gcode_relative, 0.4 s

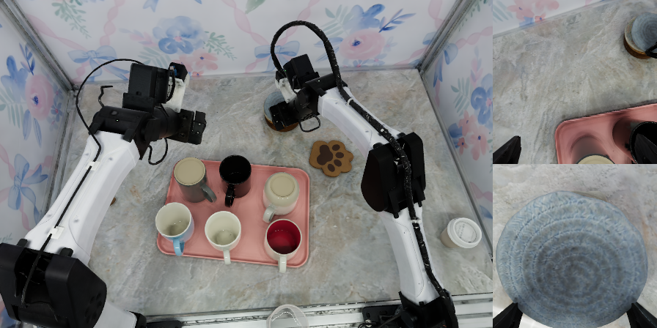R 549 -99 53, 38 14 -91, 36 -93 1, 90. L 437 177 222, 59 -21 -78, -34 -94 0, 93. Camera -1 58 834, 46 -3 -89, -7 -100 0

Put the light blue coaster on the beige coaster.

T1 G91 G1 X-0.1 Y-0.2 Z0.0 A-0.1 B0.4 C0.0 S93.2
